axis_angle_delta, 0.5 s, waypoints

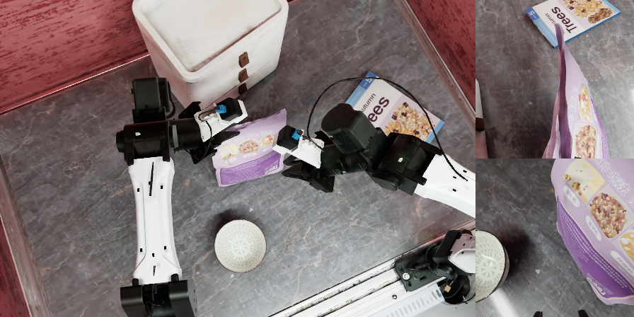R 308 -44 196, 30 62 -73, 79 -59 -17, 21. L 421 35 224, -4 -81 -59, -100 8 -4, 22. Camera 177 136 1018, 22 -11 -97, -40 -91 1

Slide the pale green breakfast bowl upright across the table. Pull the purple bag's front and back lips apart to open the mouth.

right position: 3.8 -4.6 6.9; rotation: 0.24 -0.35 0.90 15.7; gripper: 2.2
left position: -1.0 -0.3 2.6; rotation: 0.18 -0.98 0.02 8.4; gripper: 2.2
